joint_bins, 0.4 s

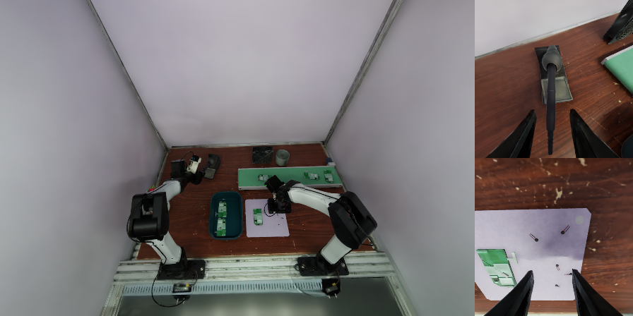R joints 34 95 56 -44 2 35, 245 -146 37, 6 2 -100, -2 -100 -2, 51. L joints 4 100 56 2 21 19, 457 268 102, 70 -33 -64, -44 -90 -1, 47. Camera -106 35 898, 64 1 -77, -2 -100 -3

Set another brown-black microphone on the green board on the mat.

128 128 128 128 128 128 151 128 128 128 128 128 128 141
